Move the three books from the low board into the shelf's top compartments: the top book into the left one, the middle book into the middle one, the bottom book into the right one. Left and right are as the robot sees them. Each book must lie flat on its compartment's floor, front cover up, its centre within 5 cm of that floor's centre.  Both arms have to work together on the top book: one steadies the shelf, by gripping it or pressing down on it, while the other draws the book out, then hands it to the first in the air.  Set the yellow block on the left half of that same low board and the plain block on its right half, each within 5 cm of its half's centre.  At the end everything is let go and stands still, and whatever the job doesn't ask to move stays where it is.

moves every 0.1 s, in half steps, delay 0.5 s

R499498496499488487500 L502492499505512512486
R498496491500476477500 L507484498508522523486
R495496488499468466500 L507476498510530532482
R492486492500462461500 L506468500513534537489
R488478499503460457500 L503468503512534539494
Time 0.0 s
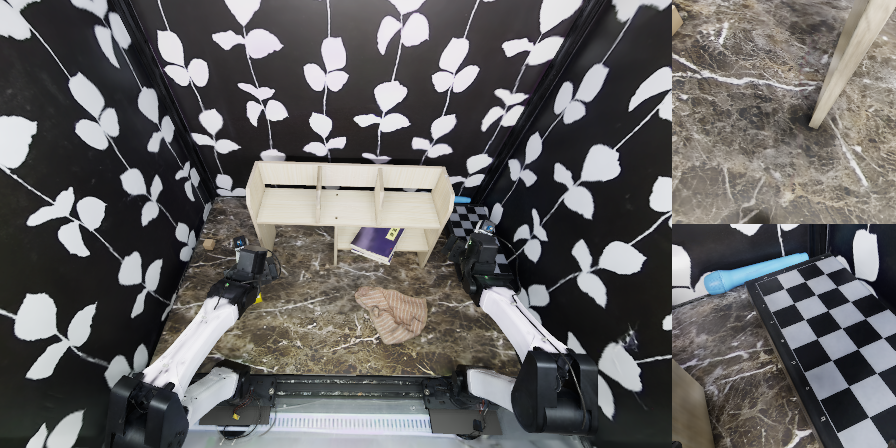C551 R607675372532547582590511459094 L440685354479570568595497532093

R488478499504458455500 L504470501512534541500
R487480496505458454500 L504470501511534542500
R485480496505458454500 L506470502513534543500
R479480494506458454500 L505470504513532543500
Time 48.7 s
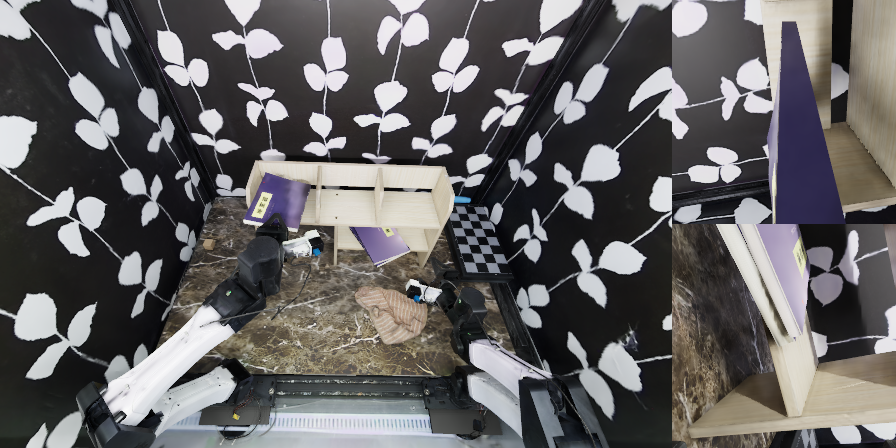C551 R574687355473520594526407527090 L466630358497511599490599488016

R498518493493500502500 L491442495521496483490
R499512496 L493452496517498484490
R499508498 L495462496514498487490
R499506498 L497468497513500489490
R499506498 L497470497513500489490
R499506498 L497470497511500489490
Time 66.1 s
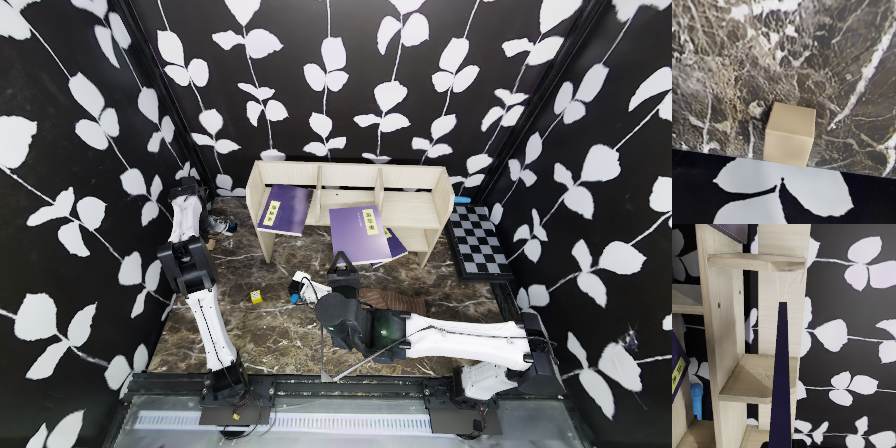C551 R504631338498507600496400507009 L384700396474596515500515401076

R491470539506498508492
R494472536506498508492
R496470530506496510492
R497470524506496510492
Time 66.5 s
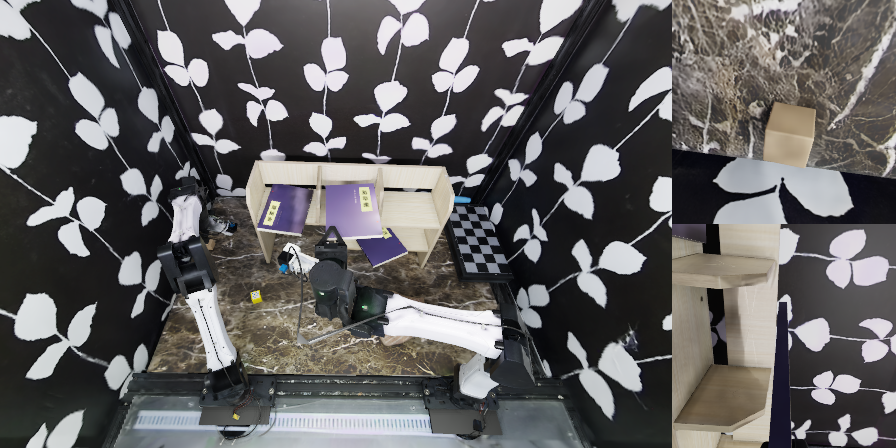C551 R500626349503503600495400504009 L384700396474596515500515401076

R498470522506496510492
R496472522506496508492
R498472522506498508492
R499472518506498508492
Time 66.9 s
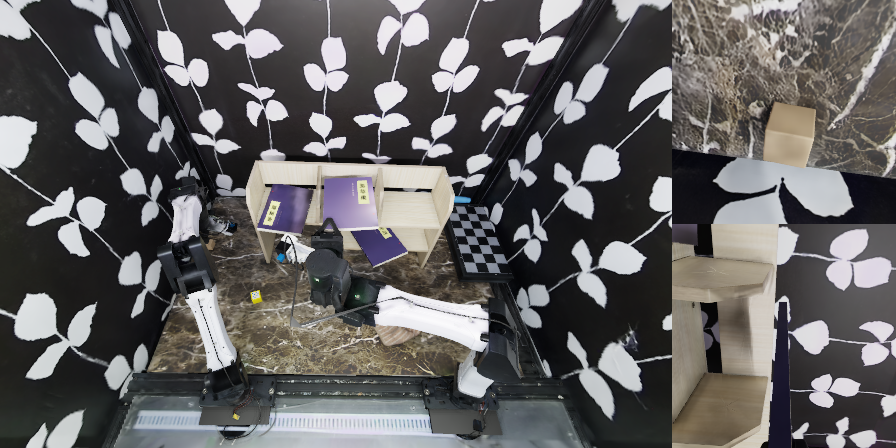C551 R499627354505503600494400503009 L384700396474596515500515401076

R499468512506496510492
R500466508506496510492
R500464506506496510492
R502466507506496510492
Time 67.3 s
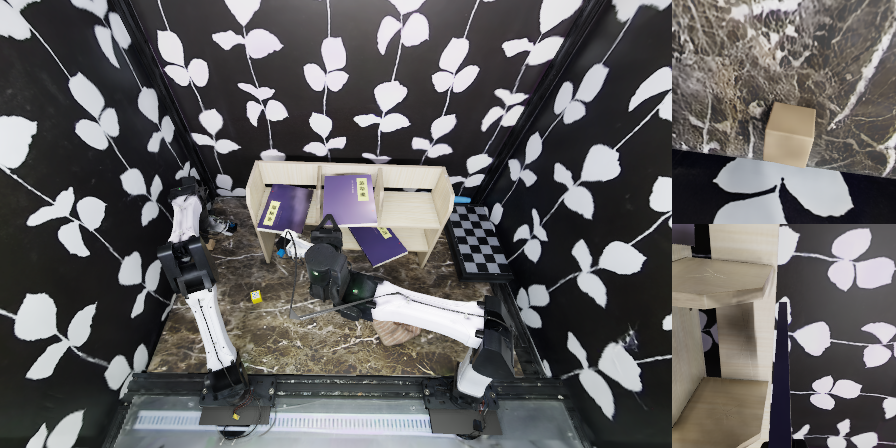C551 R499627357506503600494400504009 L384700396474596515500515401076

R503472505506496508492
R503472505506496508492
R503472505506496508492
R503474505506496508492
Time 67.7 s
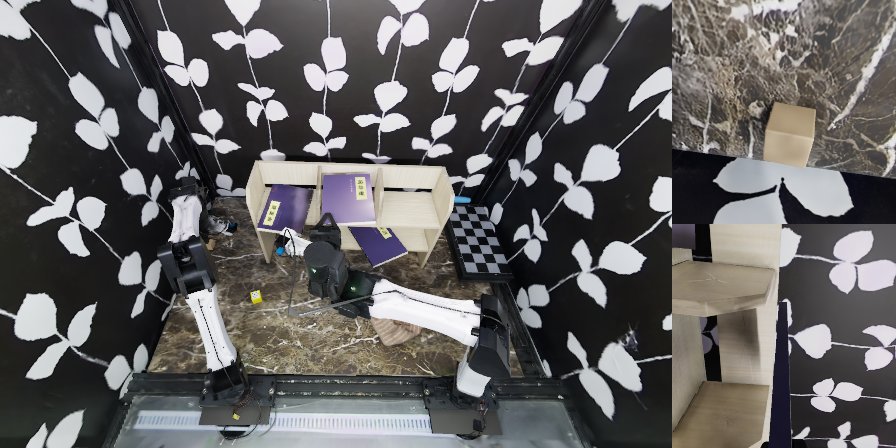C551 R498627358505503600494400503009 L384700396474596515500515401076

R503474505506496508492
R503474505504496507492
R503474505504496507492
R503474505504496507492
R503474505504498507492
R505474505505498505492
R503474505504496507492
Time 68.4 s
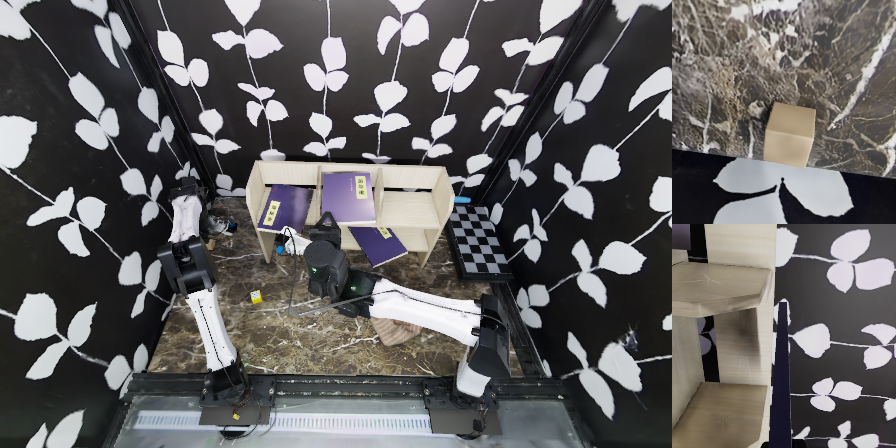C551 R498627358505503600495400503009 L384700396474596515500515401076

R503474505504496507492
R503474505504496507492
R503474505504496507492
R503474505505496505492
R503474505504496507492
R503474505505496505492
R503474505505496505492
R505474505504498507492
R505474505504498507492
R503474505504496507492
R512502510505496505492
R520532512505496505492
R527554514505496505492
R523552515504496507492
R514534516508496515492
R505526518509496519492
R502518515510496517492
R499536520508496517492
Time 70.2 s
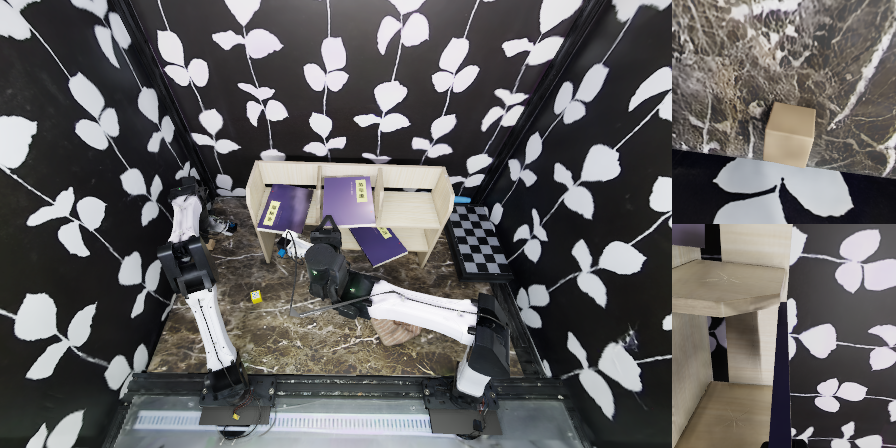C551 R499637360505505600490401505009 L384700396474596515500515401076

R500548523505496518492
R502534521505496518492
R502534523506496516492
R501532525506496516492
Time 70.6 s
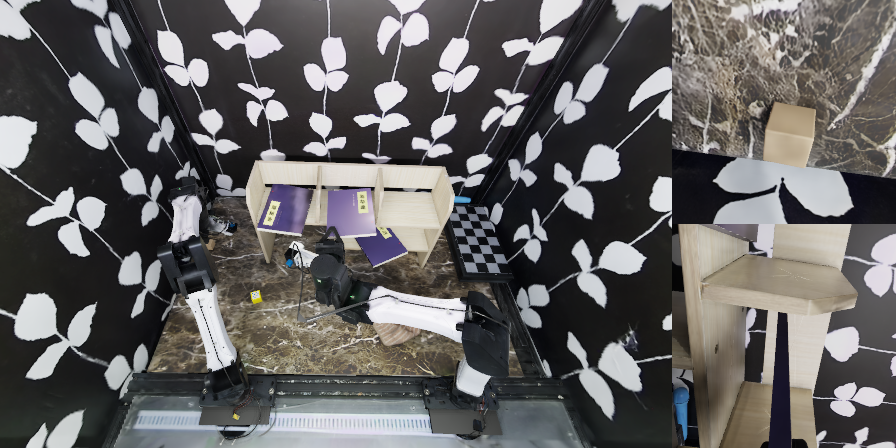C551 R501647362506505600490401505009 L384700396474596515500515401076

R501532534505496514492
R501534542502496509492
R501526548
R498518551500496500492
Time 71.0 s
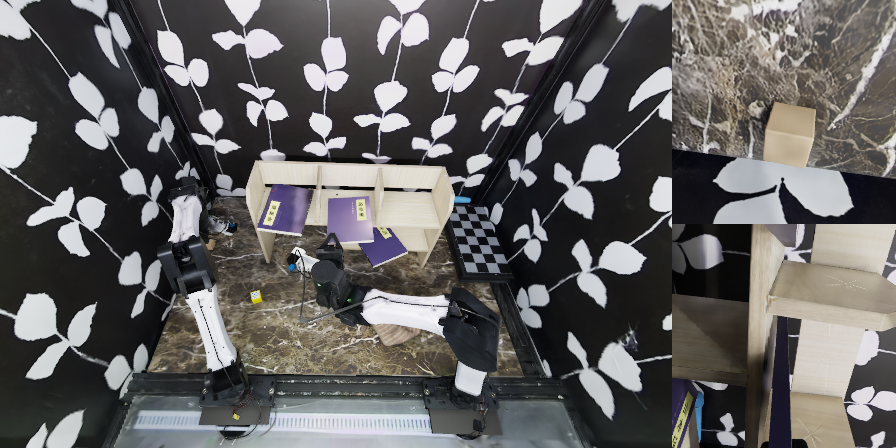C551 R501656364506505600492400506009 L384700396474596515500515401076

R498518553
R496522551499494498491
R496522538499492498491
R496524530499492498491
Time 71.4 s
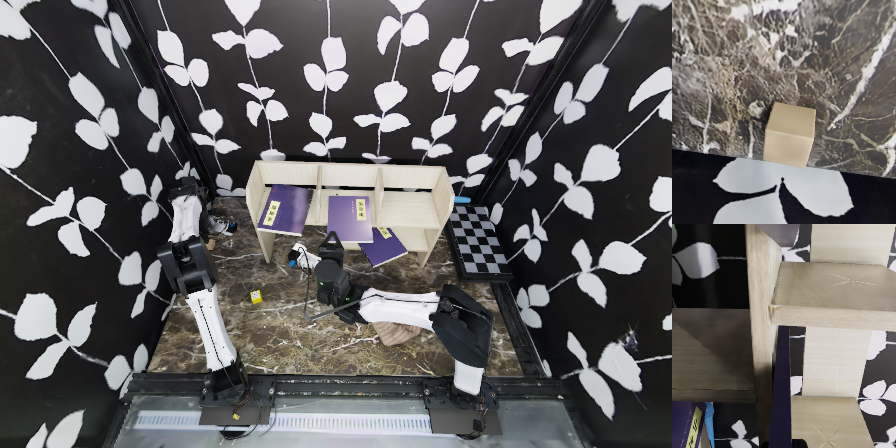C551 R501658368506503600500400503009 L384700396474596515500515401076

R495524519497492497519
R496524515497494497519
R496524513497494497537
R495512509498494499522
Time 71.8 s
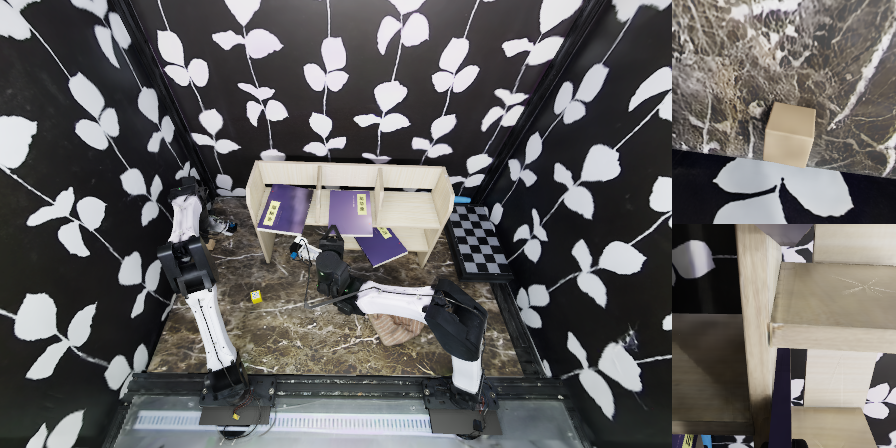C551 R502658375507502600500400502009 L384700396474596515500515401076

R500508494498494499532
R501508482499496498520
R503504453501496498513
R505492429
